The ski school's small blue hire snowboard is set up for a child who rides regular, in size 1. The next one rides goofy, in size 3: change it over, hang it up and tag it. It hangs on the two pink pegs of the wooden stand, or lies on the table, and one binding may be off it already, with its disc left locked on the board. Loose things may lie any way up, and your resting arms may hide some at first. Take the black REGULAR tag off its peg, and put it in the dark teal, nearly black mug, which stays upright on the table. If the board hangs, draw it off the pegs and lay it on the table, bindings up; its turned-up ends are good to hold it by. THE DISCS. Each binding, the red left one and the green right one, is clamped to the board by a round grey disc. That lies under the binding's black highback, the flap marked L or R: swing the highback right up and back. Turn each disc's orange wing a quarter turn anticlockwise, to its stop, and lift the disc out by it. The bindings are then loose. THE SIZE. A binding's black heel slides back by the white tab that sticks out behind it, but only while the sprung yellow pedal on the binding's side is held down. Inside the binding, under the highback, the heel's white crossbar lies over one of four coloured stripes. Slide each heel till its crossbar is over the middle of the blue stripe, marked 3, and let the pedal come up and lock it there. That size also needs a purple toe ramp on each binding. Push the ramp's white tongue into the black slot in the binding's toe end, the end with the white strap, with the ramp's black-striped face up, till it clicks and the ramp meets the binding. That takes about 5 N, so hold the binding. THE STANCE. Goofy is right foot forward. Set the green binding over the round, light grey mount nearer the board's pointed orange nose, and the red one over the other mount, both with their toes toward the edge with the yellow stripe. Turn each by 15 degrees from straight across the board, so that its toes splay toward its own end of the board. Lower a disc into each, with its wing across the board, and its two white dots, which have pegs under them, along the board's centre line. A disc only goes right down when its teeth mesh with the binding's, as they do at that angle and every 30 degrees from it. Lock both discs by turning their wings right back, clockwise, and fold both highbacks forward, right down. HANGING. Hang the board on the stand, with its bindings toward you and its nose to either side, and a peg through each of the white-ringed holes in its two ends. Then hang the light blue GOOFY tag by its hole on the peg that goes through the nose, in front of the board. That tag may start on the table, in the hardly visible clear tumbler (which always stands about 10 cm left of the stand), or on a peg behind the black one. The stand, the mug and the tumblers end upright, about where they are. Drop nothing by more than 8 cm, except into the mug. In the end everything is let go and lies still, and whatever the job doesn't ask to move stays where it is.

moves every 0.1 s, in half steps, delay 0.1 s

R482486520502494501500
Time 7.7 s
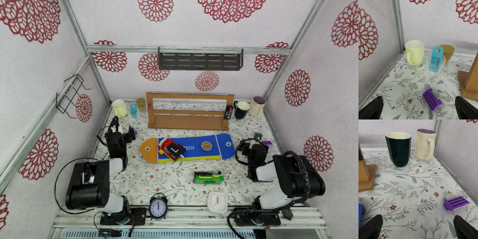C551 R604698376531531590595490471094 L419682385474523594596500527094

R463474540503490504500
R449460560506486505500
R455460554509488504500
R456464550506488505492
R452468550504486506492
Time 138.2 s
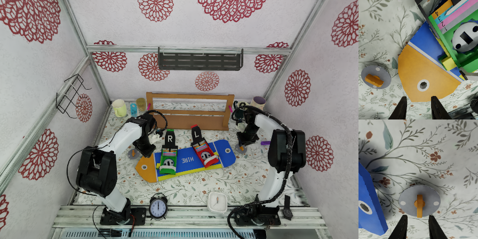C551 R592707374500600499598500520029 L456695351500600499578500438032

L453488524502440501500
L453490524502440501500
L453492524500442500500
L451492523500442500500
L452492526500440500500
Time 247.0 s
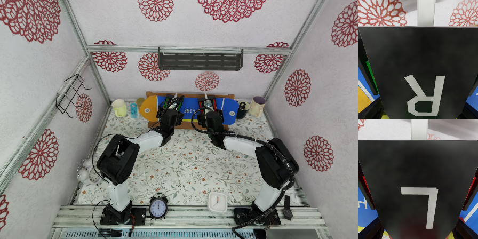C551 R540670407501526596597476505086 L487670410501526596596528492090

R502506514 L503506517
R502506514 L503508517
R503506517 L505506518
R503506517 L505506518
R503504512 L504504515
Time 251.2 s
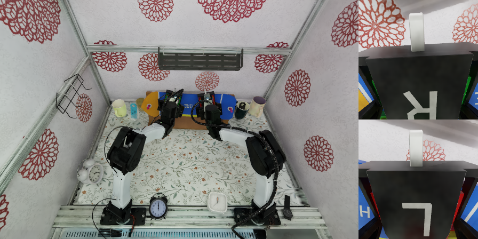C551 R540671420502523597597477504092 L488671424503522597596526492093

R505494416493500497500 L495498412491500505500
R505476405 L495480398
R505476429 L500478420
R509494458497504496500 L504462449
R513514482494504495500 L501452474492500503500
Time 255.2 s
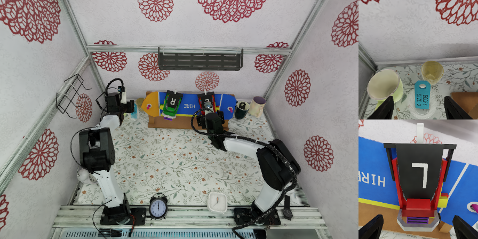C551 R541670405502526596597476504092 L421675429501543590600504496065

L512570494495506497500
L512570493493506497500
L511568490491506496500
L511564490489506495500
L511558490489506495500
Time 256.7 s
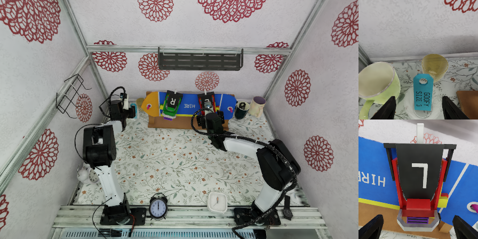C551 R541670405502526596597476504092 L421686429502541591600504496061

L511530492490504498500
L507516494494502499500
L504506495
L504504497
hold
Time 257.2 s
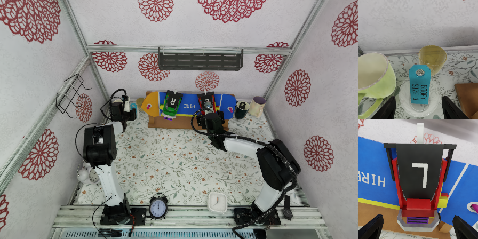C551 R541670405502526596597476504092 L422691428504545589600503494061

hold
hold
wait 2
L502506528493502501500
L504514557485502499500
L505512560487502500500
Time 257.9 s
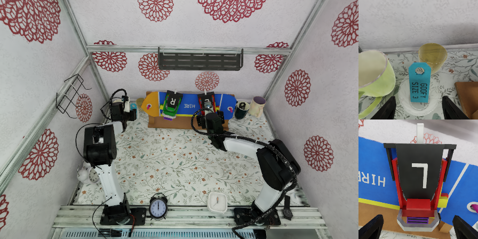C551 R541670405502526596597476504092 L422692429504547588600502494061

L507516545488502501500
L511524527490502502500
L508524530
L506520534
L505510527
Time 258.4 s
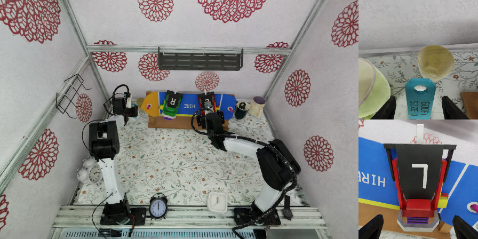C551 R541669405502526596597476504092 L423697438506553585600501493061

L505498522
L504494515
L503494512
L503494512
L503494512
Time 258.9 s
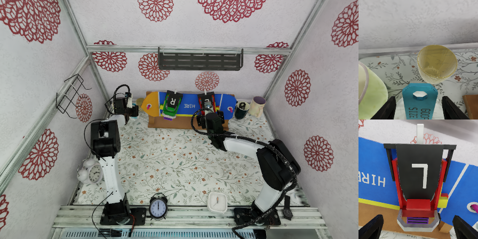C551 R541669405502526596597476504092 L423698439506553585600501492061

L503494512
L503494508
L502494505
L499494502
L499496502502500501464
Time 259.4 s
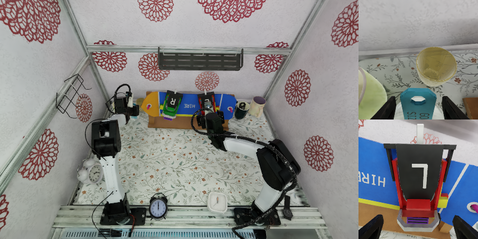C551 R541669405502526596597476504092 L423698441506553585600501492061

L497498501502500501464
L500498500502500501482
L500498500503500499485
L500498500503500499485
L500498500503500499485
L500486500
L498476499
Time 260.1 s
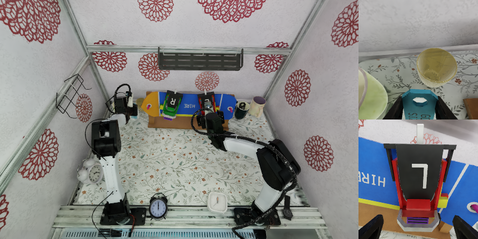C551 R541669405502526596597476504092 L423697441505552585600502492041

L499448497
L499418497
L498380499
L499348497
L501338494506500501490
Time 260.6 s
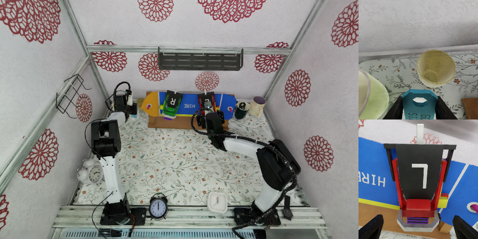C551 R541669405502526596597476504092 L423693441506554584600502492041

L501348489
L509386458
L516422428500498500490
L523442405
L519452427
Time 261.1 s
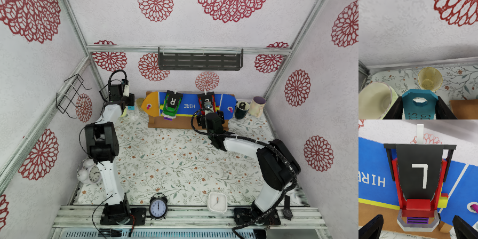C551 R541669405502526596597476504092 L424674437505552585600503492041

L523452433507498499490
L525458428510498498490
L531464411510496498490
L526450435512496497490
L527438442519496498490
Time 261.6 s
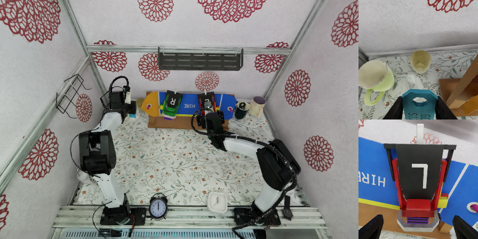C551 R541669405502526596597476504092 L430674422505555584600503492041

L530442441521494499490
L537460422517494497490
L531460439514494498490
L536460448520492496490
L542468453522490495490
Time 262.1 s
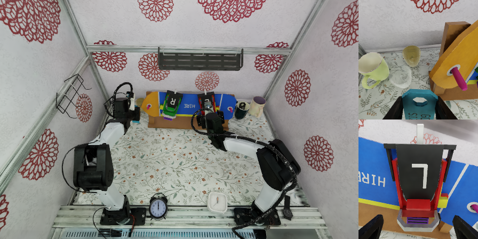C551 R541669405502526596597476504092 L437670410505550586600504492041

L553482445520490494490
L540476457519492493490
L526474488520490494490
L515474511520490494490
L515486520519490493490
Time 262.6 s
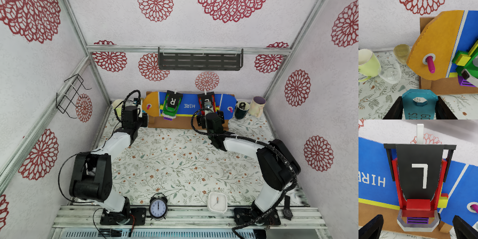C551 R541669405502526596597476504092 L448671403504544590600504494041

L517500519512492493490
L515510516507492494490
L508506511507494494490
L506502510507494494490
L506500510507494494490
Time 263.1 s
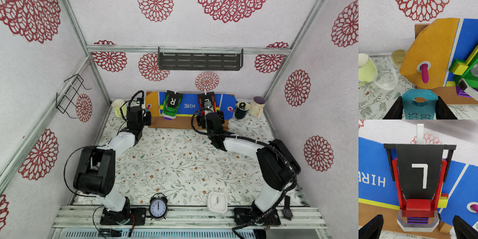C551 R541669405502526596597476504092 L451672406503539592600502496042

L507504508506496496490
L509504509506496496490
L505500504506496496490
L502496501504496495490
L498494499504496497490
